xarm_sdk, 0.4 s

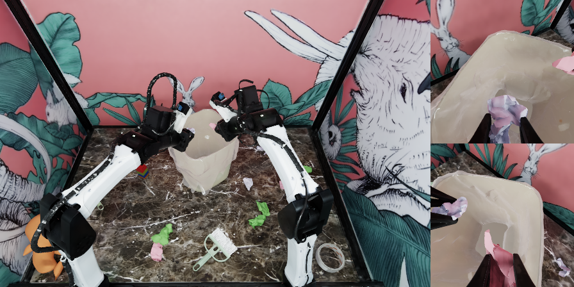R 466 -80 300, 51 51 -69, 70 -71 -1, 23. L 459 36 272, 66 -45 -60, -54 -84 3, 29. Camera -104 -57 912, 63 -1 -78, -1 -100 0
right.set_servo_cartesian([466.0, -80.0, 300.0, -179.3, -46.5, 44.2])
right.set_gripper_position(202)
left.set_servo_cartesian([458.8, 35.8, 272.3, 177.0, -53.2, -30.2])
left.set_gripper_position(251)

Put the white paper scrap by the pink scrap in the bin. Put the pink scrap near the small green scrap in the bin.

right.set_servo_cartesian([475.9, -65.4, 325.2, -180.0, -51.4, 46.0])
right.set_gripper_position(153)
left.set_servo_cartesian([474.0, 25.0, 298.9, 179.1, -58.2, -32.2])
left.set_gripper_position(200)
